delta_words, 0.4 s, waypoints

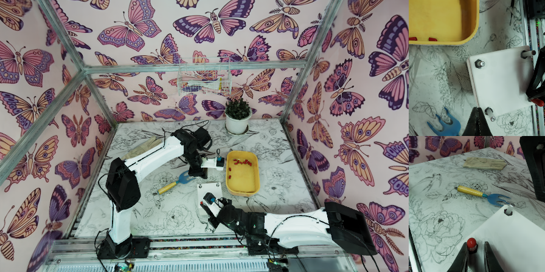R -13 752 269, -72 40 57, 61 -4 79, 20. L -10 718 377, 36 91 -20, -12 -17 -98, 0. Camera 874, -1 76 65, 100 2 0

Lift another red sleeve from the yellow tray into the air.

R right 19 up 40 near 9 ccw 1 tipleft 1 close 1 L left 1 tipaway 0
